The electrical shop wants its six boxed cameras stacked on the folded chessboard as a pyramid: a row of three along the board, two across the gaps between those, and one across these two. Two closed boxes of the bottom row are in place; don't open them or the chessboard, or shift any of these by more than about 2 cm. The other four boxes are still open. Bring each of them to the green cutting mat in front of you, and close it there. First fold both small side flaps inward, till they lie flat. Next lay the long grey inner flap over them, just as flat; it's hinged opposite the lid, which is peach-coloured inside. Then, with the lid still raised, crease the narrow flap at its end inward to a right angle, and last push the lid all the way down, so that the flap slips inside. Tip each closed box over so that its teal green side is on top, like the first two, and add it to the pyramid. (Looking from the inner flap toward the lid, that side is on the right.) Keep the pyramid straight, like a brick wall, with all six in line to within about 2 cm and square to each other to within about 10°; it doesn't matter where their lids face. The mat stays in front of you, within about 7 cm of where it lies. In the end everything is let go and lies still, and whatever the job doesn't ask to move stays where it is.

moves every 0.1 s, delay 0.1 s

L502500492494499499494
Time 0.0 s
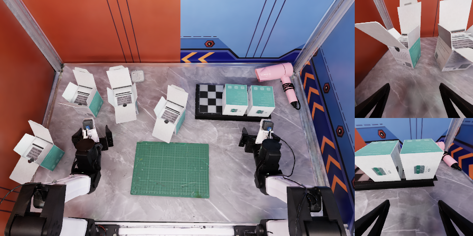C564 R582719348508543590599505489094 L419714352480536591598513516094

L505501484487498497494
L505499477483496496490
L505497475481494496493
L512485479481493494483
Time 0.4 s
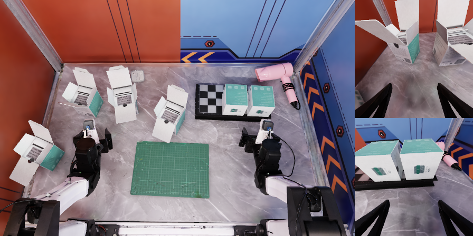C564 R582719348508543590599505489094 L421712348481545587598512515082

L519473482482492493486
L532466493484493491480
L538468500484493490487
L535487505483493492488
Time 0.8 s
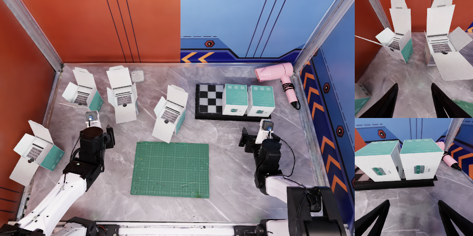C564 R582719348508543590599505489094 L434697349486555582599505514056

L530503508483493494494
L523511508484493495500
L522508514489494496500
L522500521494495495500
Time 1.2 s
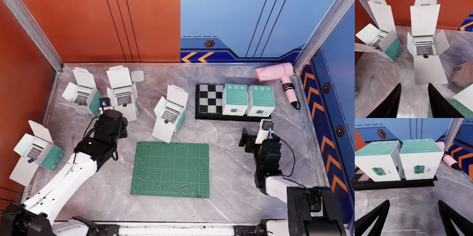C564 R582719348508543590599505489094 L445698354488568572599501516051

L524496527497496495500
L517497520498497496500
L508507514500497498500
L500518508502497499500
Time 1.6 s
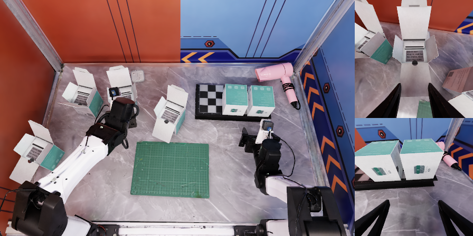C564 R582719348508543590599505489094 L451698361489570571598498517051

L500526504502498499500
L501531500
L499534496498499501500
L496534495496499502500
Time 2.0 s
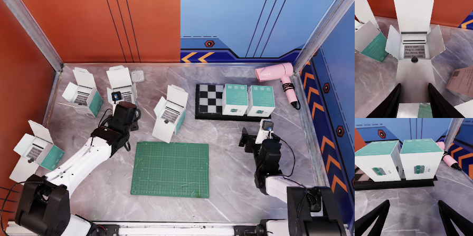C564 R582719348508543590599505489094 L451707361489571570598499517051

L498507508499500501514
L500479521502501499514
L499466528509503497535
L494466530513503496528
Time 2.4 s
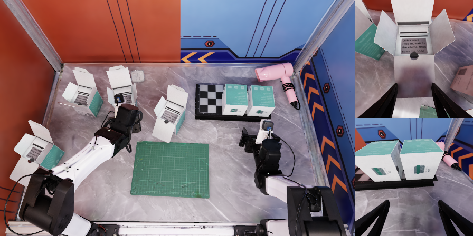C564 R582719348508543590599505489094 L452706364491570571599497516077

L491488518508502499517
L493498511503501500500
L496503508
L496507506499499501500
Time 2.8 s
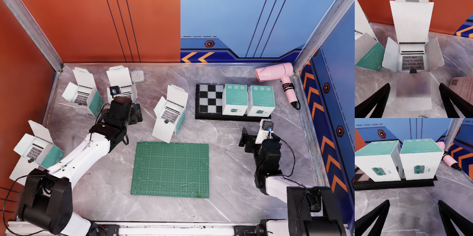C564 R582719348508543590599505489094 L450704368493566575599494514093

L494510507498499502500
L494510507498498502500
L494507508498498502500
L495502507
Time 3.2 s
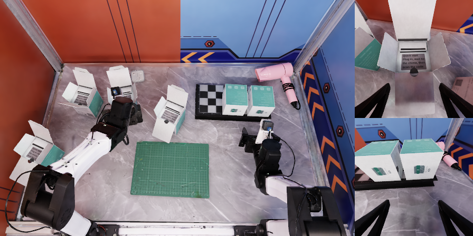C564 R582719348508543590599505489094 L450708369492568572599496515093

L495497507
L495496506
L495496505
L496496505
L496497505
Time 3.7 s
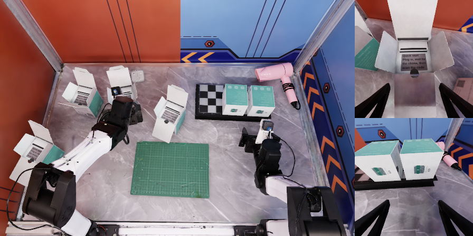C564 R582719348508543590599505489094 L450708370491568573599496515093

L496498504
L497500502
L497501500
hold
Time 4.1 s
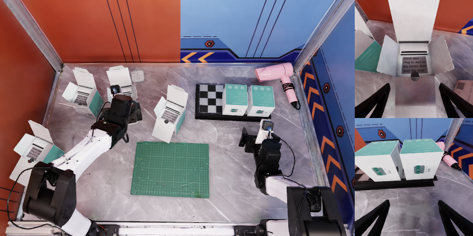C564 R582719348508543590599505489094 L449707371491568573599496516093

hold
hold
hold
hold
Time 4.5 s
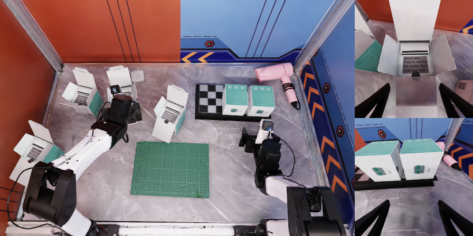C564 R582719348508543590599505489094 L449707371490568573599497516093

hold
L500509505498499500500
L501519509496499501500
L501518508496499501500
L500513503
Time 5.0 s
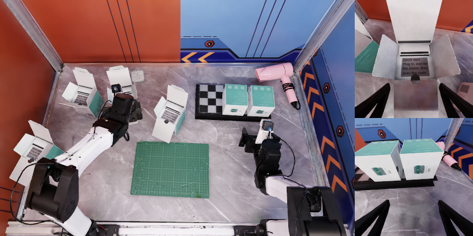C564 R582719348508543590599505489094 L449712373489571570599499517093

L500502500
L500497501
L500497500
L500498500
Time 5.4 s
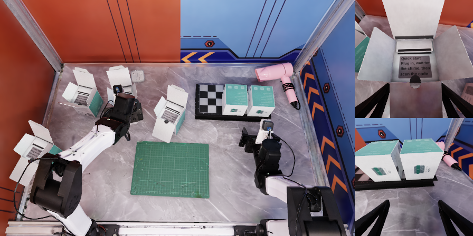C564 R582719348508543590599505489094 L449713373488571570599500517093

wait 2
L499501503
L499505505
L499507509
L500509513500499499500
L501513518
L499514522
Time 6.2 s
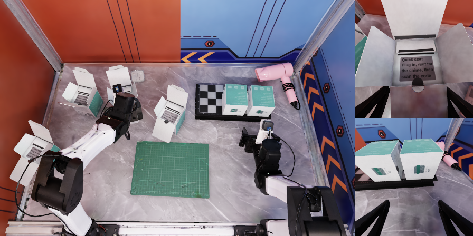C564 R582719348508543590599505489094 L448715376487571569598500518093

L497518522
L495520522500499499500
L497517515
L498512508
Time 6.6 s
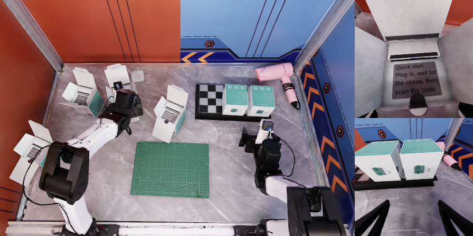C564 R582719348508543590599505489094 L447720382486572568598499520093

L500506503
L501505502
L501505502500501500482
L501505502500501500482
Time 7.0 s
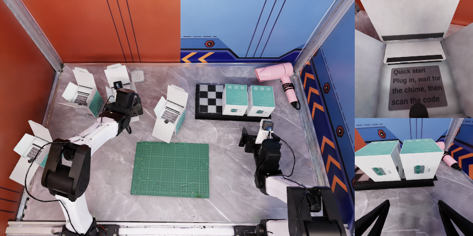C564 R582719348508543590599505489094 L447720382487572569598499520086

L500505501499501501489
L500505501499501501494
L500505499498501501495
L499505497497501501495
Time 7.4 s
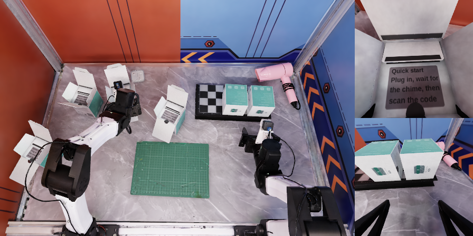C564 R582719348508543590599505489094 L447720383487571569598499520081

L502498492496501501505
L505490488496501501500
L508480488498501501500
L510470488500501500500
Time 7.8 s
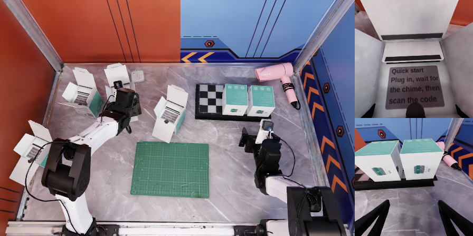C564 R582719348508543590599505489094 L447720382486572568598500520081

L508470489
L508471491
L507472496503501499500
L506472498504500499500
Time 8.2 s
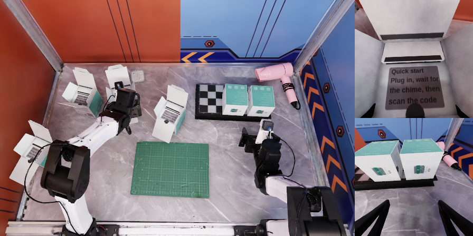C564 R582719348508543590599505489094 L447720380486574565598502519081

L506472499505500499500
L506472499505500498500
L506473501506500498500
L504476504506500498500
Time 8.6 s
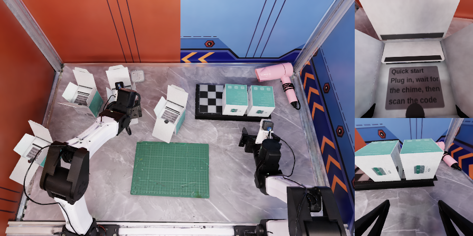C564 R582719348508543590599505489094 L448717378486575564598502518081

L502482506506499498500
L500491506504499499500
L500497505
L500498504
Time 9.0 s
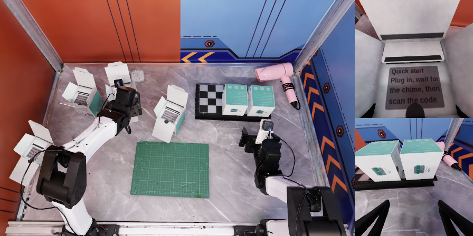C564 R582719348508543590599505489094 L449713379487573567598501518081

L500498504
L500499504
L500499503
hold
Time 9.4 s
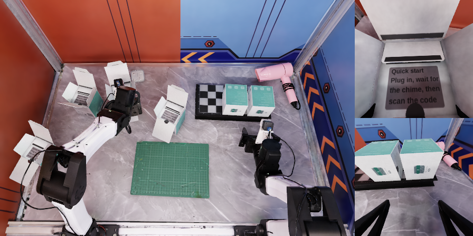C564 R582719348508543590599505489094 L449712380487572568598500519081

hold
L500503500
L500503499
L500503499
L500503499
L500503499
L500503499
L500501484500500499500
L500499470500500498500
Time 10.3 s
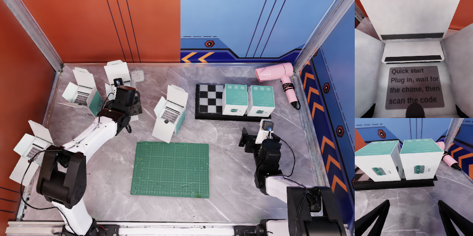C564 R582719348508543590599505489094 L449712380487571569598500519081

L500498459500500497500
L499492454
L498488455501500497500
L497490454
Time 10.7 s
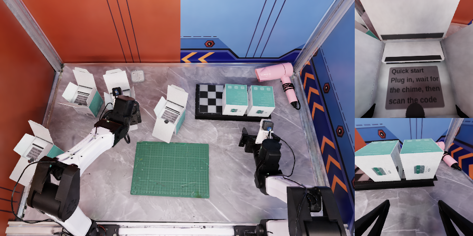C564 R582719348508543590599505489094 L449711367489572568598498518081

L497494452499500498500
L497497450
L497500451497500499500
L497501449497499499500
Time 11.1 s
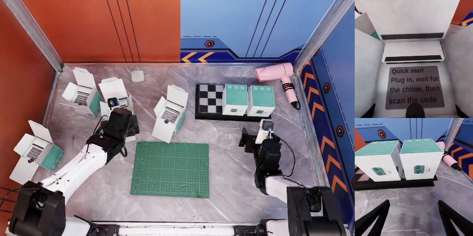C564 R582719348508543590599505489094 L449706354492570571598494517081

L498502448497498499500
L499504451496498500500
L501504451497498499500
L503505451497497499500
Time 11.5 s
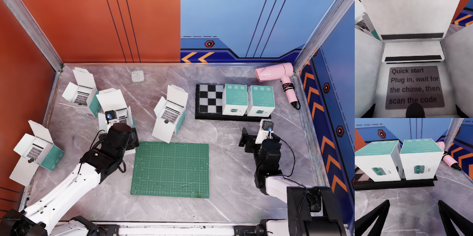C564 R582719348508543590599505489094 L451703341496569573598490516081

L502507454497497500500
L507507457498497499500
L511507460499497499500
L511508463499497500500
